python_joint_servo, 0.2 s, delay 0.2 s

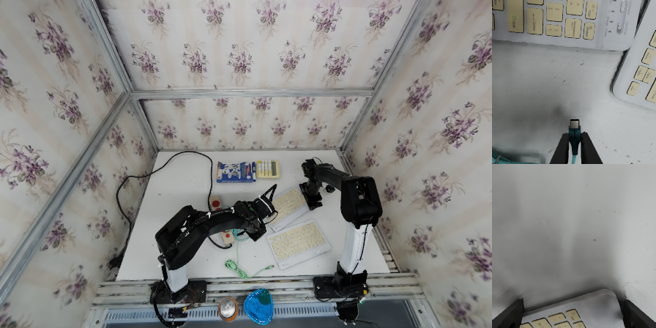R joints 7 120 83 -53 4 88, 378 -268 14, 1 -6 -100, -99 -16 0, 90. L joints -53 104 65 -37 0 -1, 217 9 38, 14 -18 -97, -80 -60 -1, 9. Camera -131 71 892, 65 -3 -76, -3 -100 1
right.servo_j([0.122, 2.101, 1.440, -0.925, 0.076, 1.532])
right.gripper.move(0.090)
left.servo_j([-0.930, 1.820, 1.133, -0.654, -0.007, -0.017])
left.gripper.move(0.009)

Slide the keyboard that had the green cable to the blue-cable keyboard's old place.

right.servo_j([0.220, 2.089, 1.430, -0.941, 0.008, 1.651])
left.gripper.move(0.000)
